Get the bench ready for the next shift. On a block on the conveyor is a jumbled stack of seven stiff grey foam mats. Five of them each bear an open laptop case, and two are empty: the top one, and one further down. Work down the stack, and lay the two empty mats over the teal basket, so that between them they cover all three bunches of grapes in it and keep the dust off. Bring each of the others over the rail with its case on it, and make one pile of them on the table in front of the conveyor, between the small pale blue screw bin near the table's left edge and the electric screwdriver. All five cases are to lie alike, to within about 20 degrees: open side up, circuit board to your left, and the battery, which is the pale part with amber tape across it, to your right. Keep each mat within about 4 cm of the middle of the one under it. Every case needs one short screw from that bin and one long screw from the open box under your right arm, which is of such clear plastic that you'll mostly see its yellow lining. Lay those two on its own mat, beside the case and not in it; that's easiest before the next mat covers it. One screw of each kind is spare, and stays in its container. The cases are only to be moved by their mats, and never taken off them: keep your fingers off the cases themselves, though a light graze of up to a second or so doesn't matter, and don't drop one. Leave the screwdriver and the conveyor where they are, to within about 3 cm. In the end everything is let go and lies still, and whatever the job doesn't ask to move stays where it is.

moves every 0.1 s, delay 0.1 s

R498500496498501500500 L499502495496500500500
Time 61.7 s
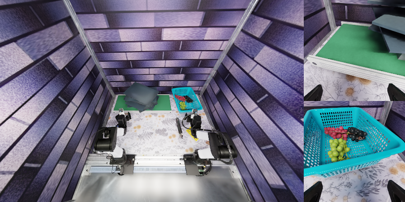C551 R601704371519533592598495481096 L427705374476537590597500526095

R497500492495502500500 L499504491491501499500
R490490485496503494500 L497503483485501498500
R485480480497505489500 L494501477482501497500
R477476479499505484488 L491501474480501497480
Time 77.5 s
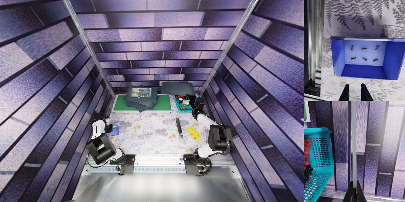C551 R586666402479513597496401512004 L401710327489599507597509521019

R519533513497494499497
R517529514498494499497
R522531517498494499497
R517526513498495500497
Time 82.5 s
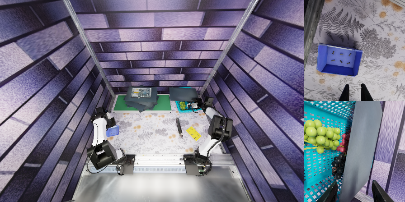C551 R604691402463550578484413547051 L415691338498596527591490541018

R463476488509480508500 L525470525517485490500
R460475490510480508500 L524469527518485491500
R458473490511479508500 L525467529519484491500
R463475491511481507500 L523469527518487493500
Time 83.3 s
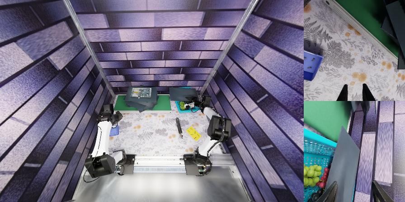C551 R585682399433532567484406530051 L432679348504586551576464554023

R462481494510480509500 L524469529521483492500
R468483495508482508500 L519473526519485494500
R466482496508481509500 L522473525520484493500
R464478495509480509500 L522473526521482492500
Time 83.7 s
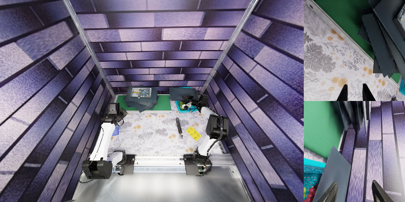C551 R573678398420522556487403519051 L441672355503576565566450556023

R469480495508483508500 L520476523519484493500
R466481494508482508500 L522474524521484492506
R465480494509481509500 L523473525522482491506
R470481495508483508500 L520476523520484492500
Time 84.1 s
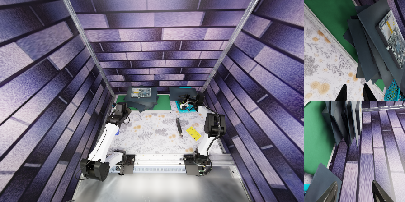C551 R564674398412513545491401510051 L449668359501568574558440555027

R467482495508482508500 L524477524521484490500
R465480496508482508500 L525480525521483489500
R469481497507485506500 L521483522519484491500
R475489496504488504500 L527483521520484490500
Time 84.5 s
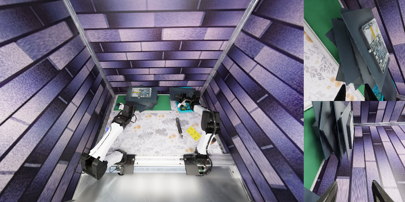C551 R553670398405503531497400502051 L460664364497556583547428550028

R483495496502492502500 L528482521522483489500
R490499498501495502500 L523483518519484490500
R494502499499497501500 L526486517520485489500
R497502499 L527486517521483487500
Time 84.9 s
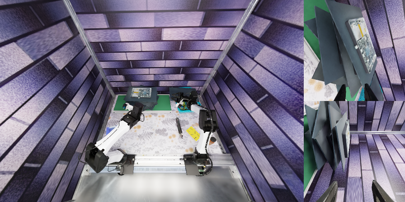C551 R547669398403500523500400499051 L471663369491543590536417543028

L523486515520485488500
L528490514520485488500
L529488514521484487500
L525487512519486488500
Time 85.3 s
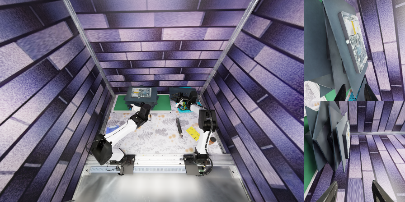C551 R547669397403500523500400500051 L481665373483531593525410535028

L529490511519487488500
L530489511520487487500
L532491511520487487500
L534499510519487487500
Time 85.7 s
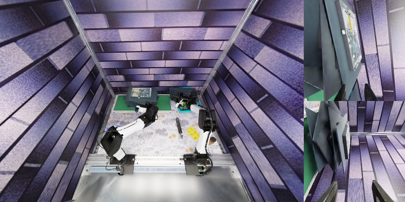C551 R547669397402500522500400500051 L490668376477522595518405526028

L533502508519487487500
L530502508519487487500
L525503507516488489500
L519501506514490490500
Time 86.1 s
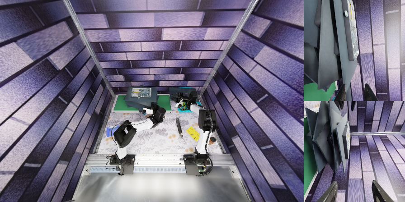C551 R547669397402500522500400500051 L502675380470511595509402515028

L514498505511492492500
L512498504509494493500
L511498503507495495500
L511500502506497496500
